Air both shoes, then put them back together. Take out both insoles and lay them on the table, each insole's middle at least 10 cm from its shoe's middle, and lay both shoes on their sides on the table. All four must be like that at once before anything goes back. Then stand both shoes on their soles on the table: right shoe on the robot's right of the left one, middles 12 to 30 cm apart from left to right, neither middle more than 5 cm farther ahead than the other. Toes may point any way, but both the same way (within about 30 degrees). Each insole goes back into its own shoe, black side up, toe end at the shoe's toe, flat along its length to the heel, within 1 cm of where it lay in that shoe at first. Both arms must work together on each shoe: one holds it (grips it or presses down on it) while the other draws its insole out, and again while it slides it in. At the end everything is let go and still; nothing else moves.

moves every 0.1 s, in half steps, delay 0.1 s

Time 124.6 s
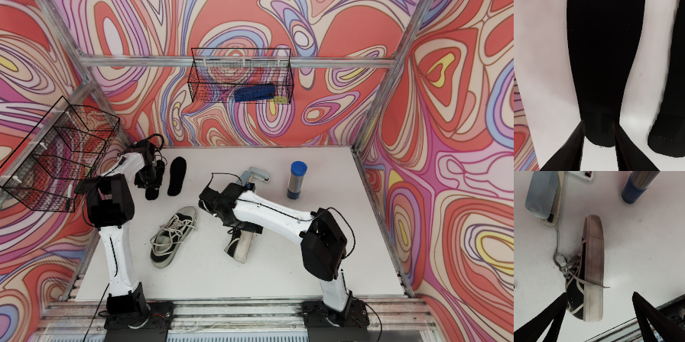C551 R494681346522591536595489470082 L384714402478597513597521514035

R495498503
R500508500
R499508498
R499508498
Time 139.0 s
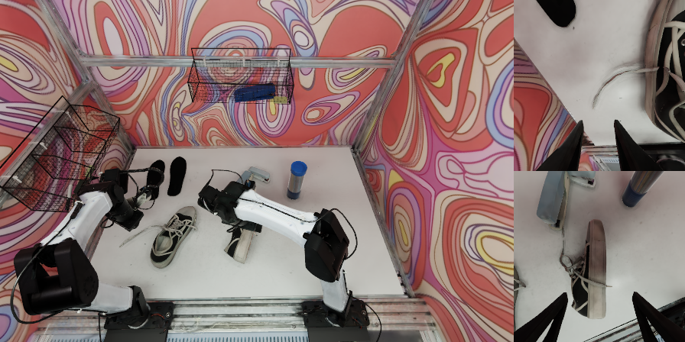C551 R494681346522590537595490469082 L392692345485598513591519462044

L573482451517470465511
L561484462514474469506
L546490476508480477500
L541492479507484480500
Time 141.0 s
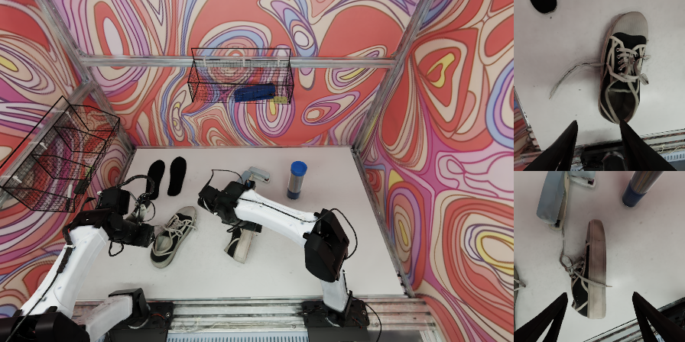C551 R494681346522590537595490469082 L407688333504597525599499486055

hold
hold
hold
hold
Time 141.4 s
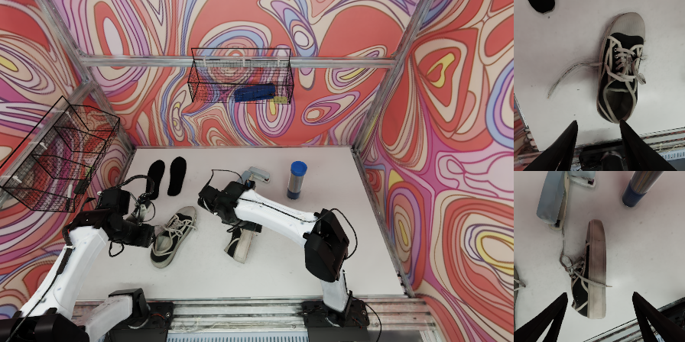C551 R494681346522590537595490469082 L408688333505597525599499486055

L504518511489502504500
L511538519475502505500
L513554527467502507500
L506556534468500509500
L499554531484498509500
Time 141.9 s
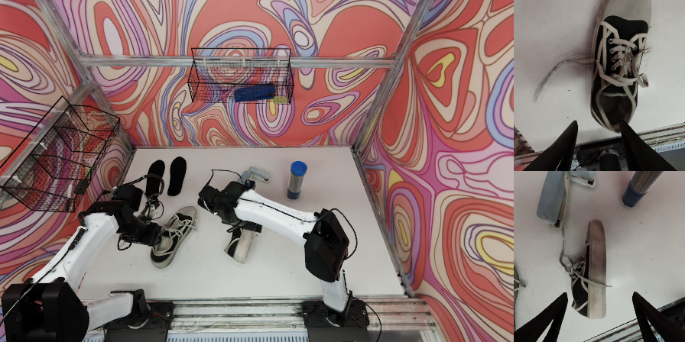C551 R494681346522590537595490469082 L412697334506600506598495483055

L494548529498498508500
L491536521504498507500
L491540512504498507500
L492540509501498506500
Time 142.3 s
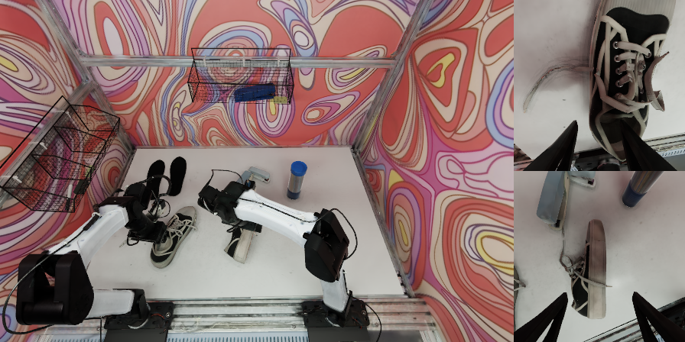C551 R494681346522590537595490469082 L412703337505600505599496484055

L492540507501500506500
L492536509501500506500
L492528507501500506500
L491524508501500506490
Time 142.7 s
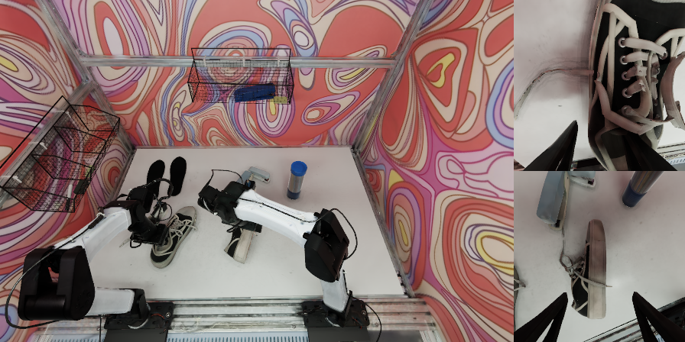C551 R494681346522590537595490469082 L412707338505600506599496484055

L488524507499500505490
L484526505499500505494
L483528503497500506500
L485522502499500505500
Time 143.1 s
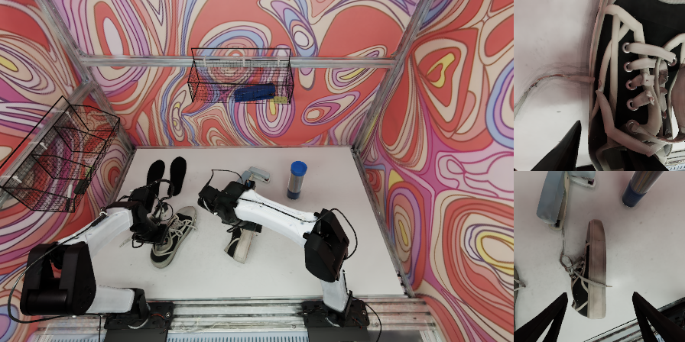C551 R494681346522590537595490469082 L412710339505600506599496484045

L485516502499502505460
L487512501499502505460
L487512498497502506476
L492512498498502504484
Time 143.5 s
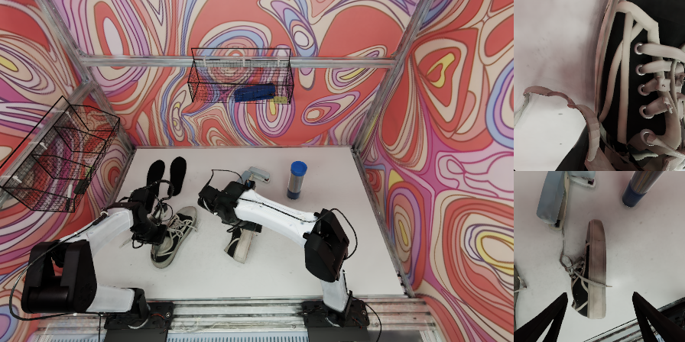C551 R494681346522590537595490469082 L411710339503600507599498485017

L492512498498502504484
L492512498498502504484
L494510497
L496510498
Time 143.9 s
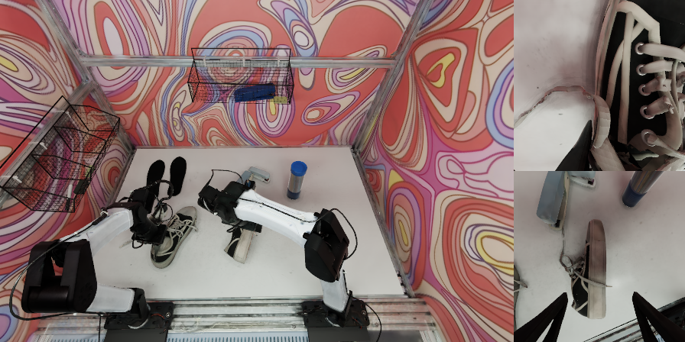C551 R494681346522590537595490469082 L411710339503600507599498485017

L496510498
L496510498
L495510499
L496510498
L496510498
L495510496
L466504501500500512490
L437496504502498520490
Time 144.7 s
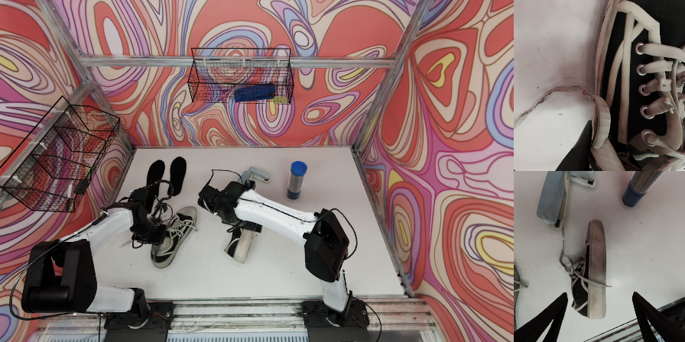C551 R494681346522590537595490469082 L411710339504600507599497485017

L410490508505496529490
L388484509507496540490
L375480512509496548490
L372476514509498552490
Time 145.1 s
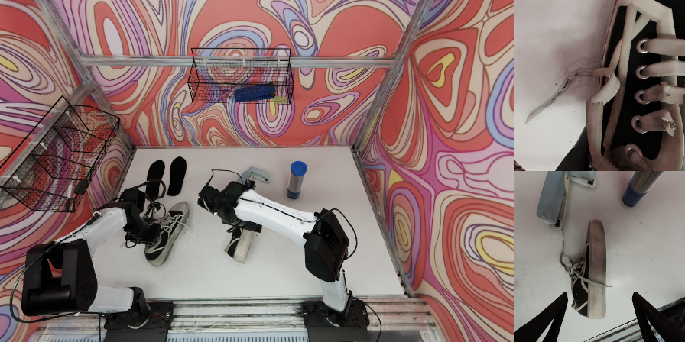C551 R494681346522590537595490469082 L400710340496600508599505489017

L382470515511496547490
L391464519512496541490
L414460519516496544490
L435458519518498547490
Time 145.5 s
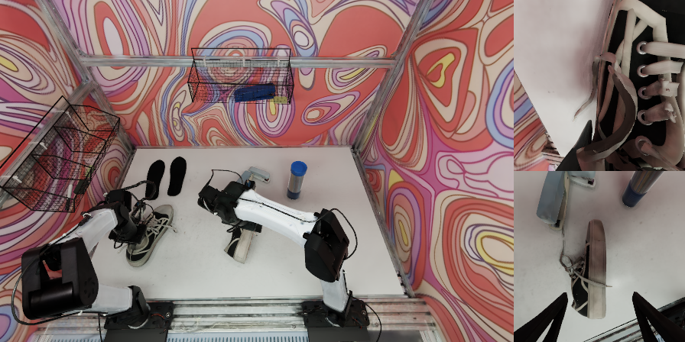C551 R494681346522590537595490469082 L385708340478597509597523492017

L466456517522498554490
L486456512524498558490
L499454510525496559490
L501456506527492558490
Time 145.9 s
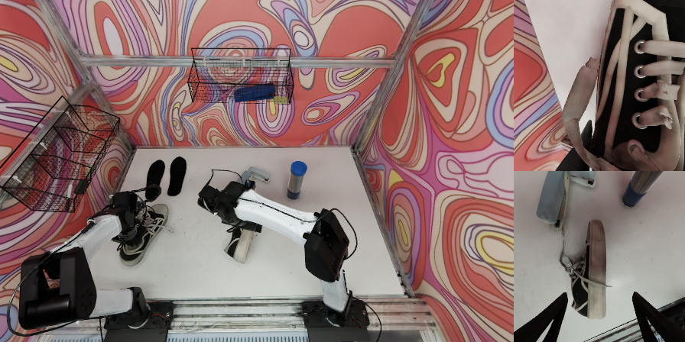C551 R494681346522590537595490469082 L384706340455588517588547489017

L503456505527490558490
L506458503527490556490
L510460501527490556490
L511464498528490553490
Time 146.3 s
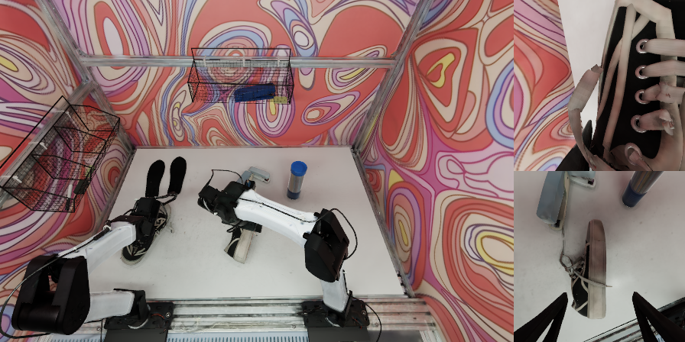C551 R494681346522590537595490469082 L387702340433571524571570493017

L510466497526490554490
L510468494528490553490
L512468493526492554490
L512468493526492554490
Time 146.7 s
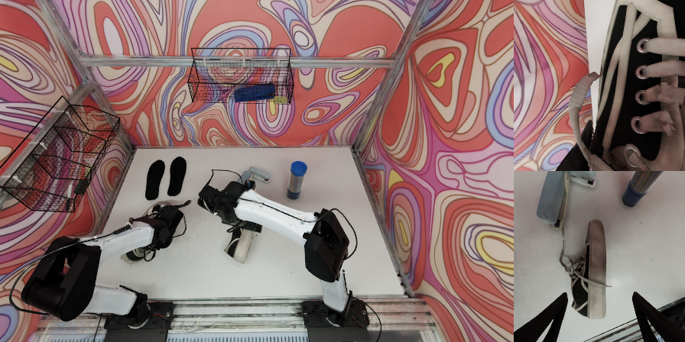C551 R494681346522590537595490469082 L390698340417547530550587500017

L507484496521494536490
L498498497516494521490
L493512495511494507490
L494518497506496503490
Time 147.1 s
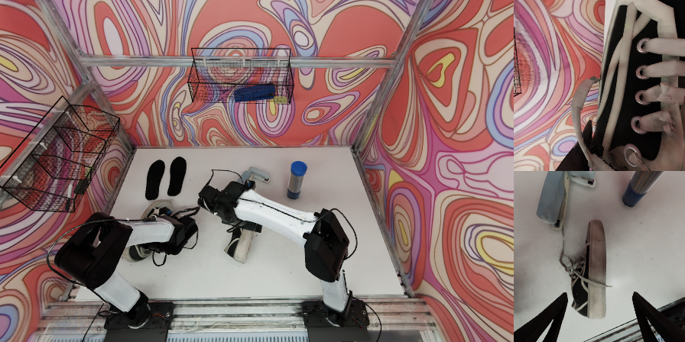C551 R494681346522590537595490469082 L392698340411532532536593509017

L513516490
L530516485
L530516485
L534516483498494492490
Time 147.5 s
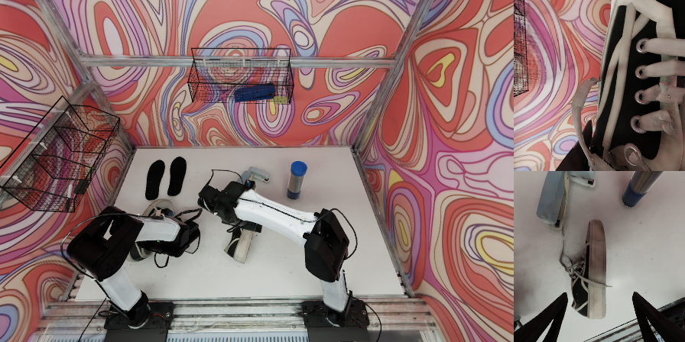C551 R494681346522590537595490469082 L394698340410525534531595511017

L534516483497492490490
L536514482495492491490
L534514483494492490490
L525516483492492491490
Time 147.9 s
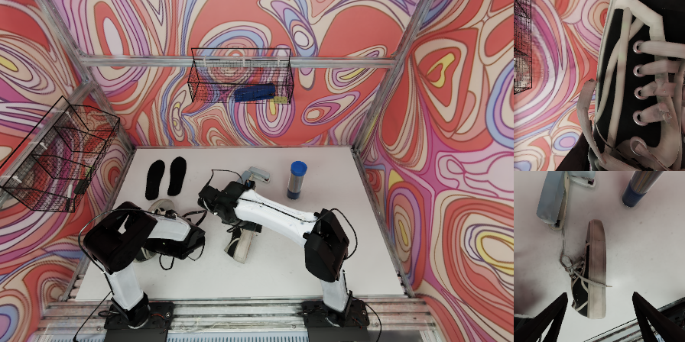C551 R494681346522590537595490469082 L398698339410526535531594512017

L518520487493492492514
L515526489492494493507
L513522490493494495505
L511516496497496495519
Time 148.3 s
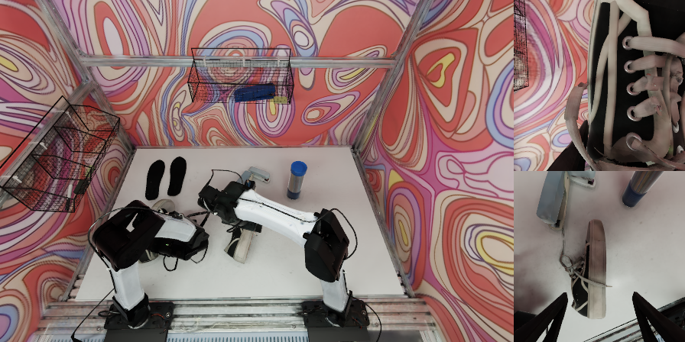C551 R494681346522590537595490469082 L400699337410527533532594509024

L512522497500494493521
L511518498501496495512
L508504502
L508500502
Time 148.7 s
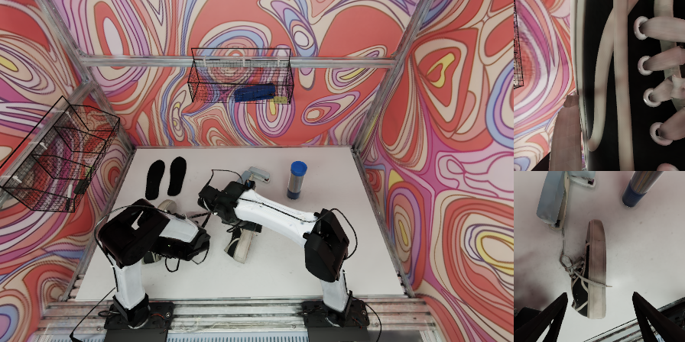C551 R494681346522590537595490469082 L400703337410529531533594508045

L508500502
L508500502
L508500502
L508500502
L507500500
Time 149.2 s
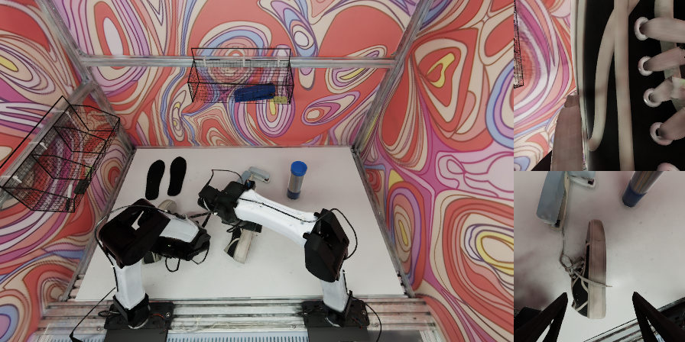C551 R494681346522590537595490469082 L401702337409530530534594509045

L505500501
hold
hold
hold
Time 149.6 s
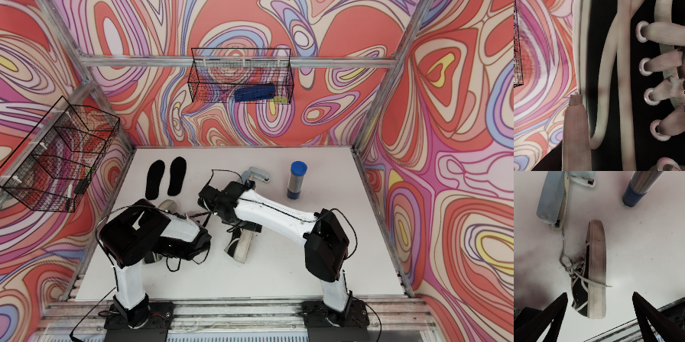C551 R494681346522590537595490469082 L401702337410530530534593510045

hold
L522498494500500500507
L542494489500500500507
L556486481499500498509
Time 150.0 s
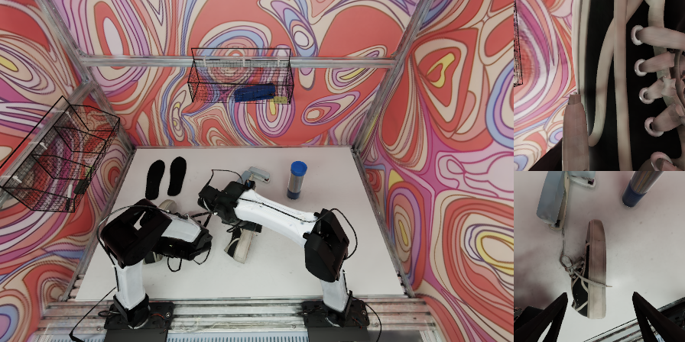C551 R494681346522590537595490469082 L405703337410531532536593510052

L550476474497496499506
L539456471493494488500
L520432467482494480500
L503422473480498473505
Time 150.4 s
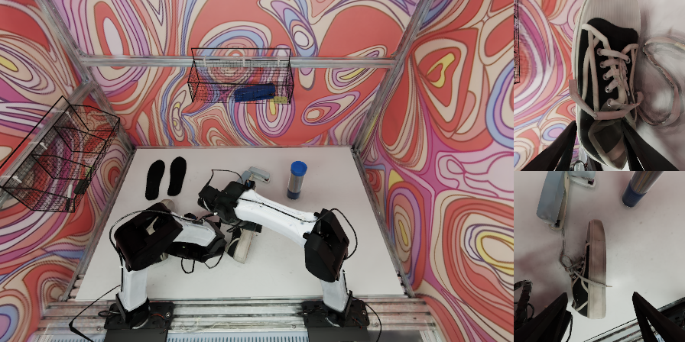C551 R494681346522590537595490469082 L417702335415540533546588513057

L496420481479506468505
L481440490477514472511
L467460498477520472509
L463472508480522470513
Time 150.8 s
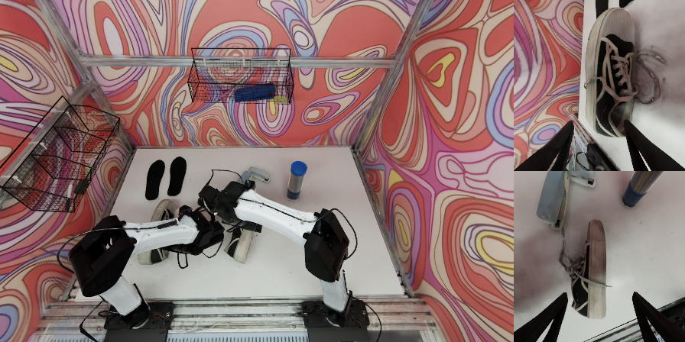C551 R494681346522590537595490469082 L418691336428561534567574509070

L464480509483526471509
L471484514487530469511
L474488515488532468506
L478488517489532465500
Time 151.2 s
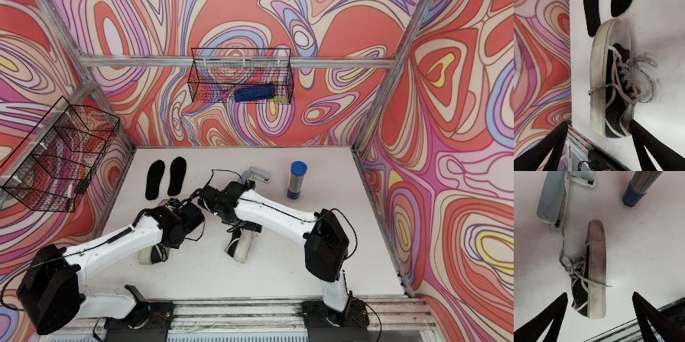C551 R494681346522590537595490469082 L413688338446575538582557502084

L482488517491534464500
L485490518491534464500
L488492516491536461500
L491490517495536459500
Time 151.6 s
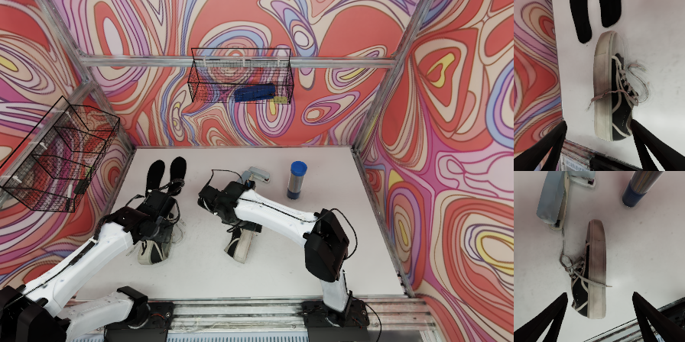C551 R494681346522590537595490469082 L409685341467586539592538493084

L497486518498538457500
L501478522502538455500
L504470528505538453500
L509474523509532467500
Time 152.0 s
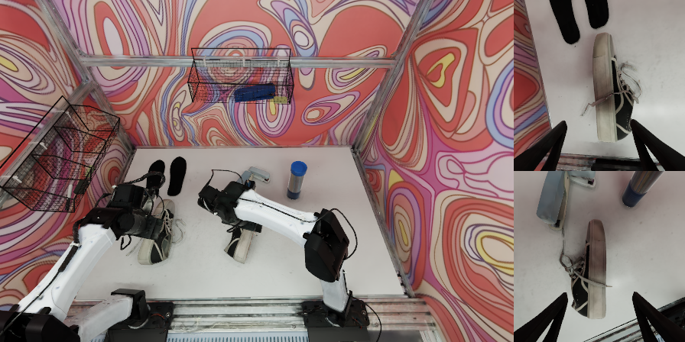C551 R494681346522590537595490469082 L405684343492592539598515485084

L514484513508526482500
L518492503505520493500
L510492501505514497500
L504492502504508500500
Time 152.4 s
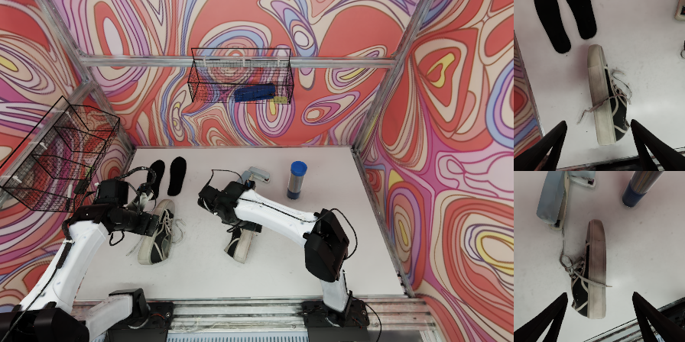C551 R494681346522590537595490469082 L407683345503592540597507477084

L499492503505506501500
L498492501504504502500
L497492502
L497492502
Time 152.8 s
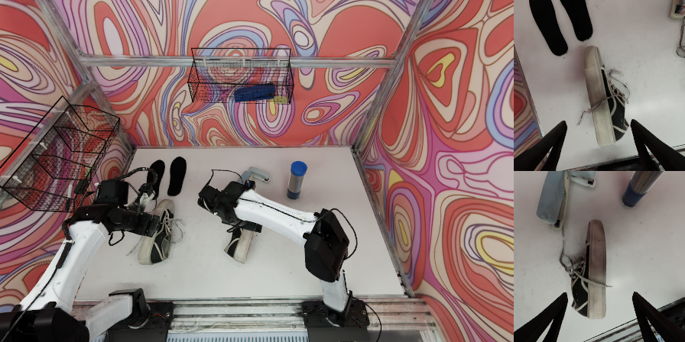C551 R494681346522590537595490469082 L408682345504592540596507474084

L498494501
L498494501
L498496501
hold
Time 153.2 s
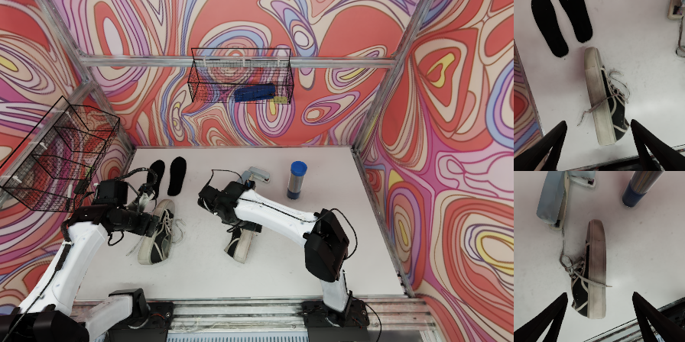C551 R494681346522590537595490469082 L408682345504591541596508473084

hold
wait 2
R508518521499496503500 L502516527501492497500
R512536541500494504500 L503530554500484496500
R512542549500492504500 L503536561500480496500
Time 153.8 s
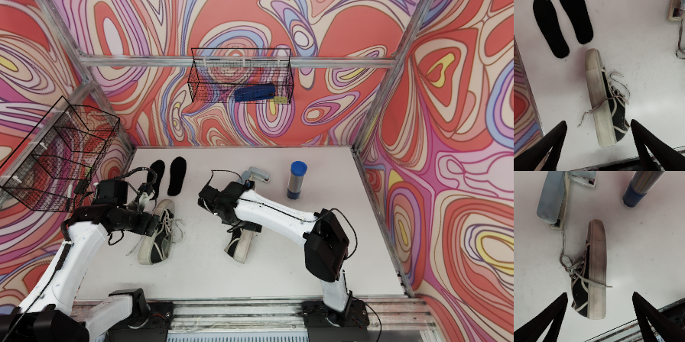C551 R495683347522590537595489470082 L408683347504591541597507475084

R509542555502492508500 L502544563500478496500
R497538550504490511500 L500538560503478498500
R495536540502490511500 L499534551503480498500
R491534533502492511500 L499536538502486499500
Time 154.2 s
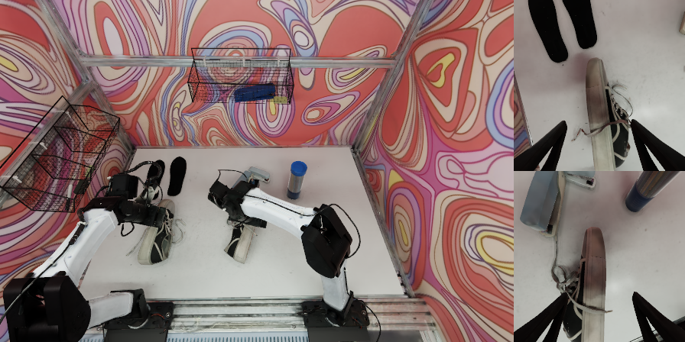C551 R498690354521590538595490472082 L409689356503591540598504483084

R490532527502494511500 L497536527503490501500
R490536519501496506500 L497540518501492502500
R492528514500498504500 L497538506497494502500
R492526514 L498540501494496501500
